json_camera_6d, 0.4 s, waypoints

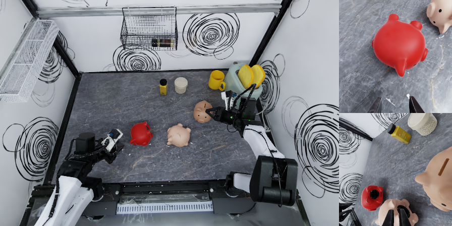R 187 -7 858, -73 -24 63, 61 19 77, 9. L -231 147 832, 49 -18 85, 73 61 -30, 33. Camera 915, 0 -51 -86
{"right": {"position": [0.187, -0.007, 0.858], "rotation": [0.308, -0.951, -0.007, 0.606, 0.190, 0.773], "gripper": 0.009}, "left": {"position": [-0.231, 0.147, 0.832], "rotation": [0.467, -0.771, -0.433, 0.734, 0.611, -0.295], "gripper": 0.033}}

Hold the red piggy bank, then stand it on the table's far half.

{"right": {"position": [0.168, -0.011, 0.848], "rotation": [0.305, -0.951, 0.056, 0.531, 0.219, 0.819], "gripper": 0.009}, "left": {"position": [-0.219, 0.152, 0.825], "rotation": [0.487, -0.748, -0.451, 0.680, 0.649, -0.341], "gripper": 0.033}}
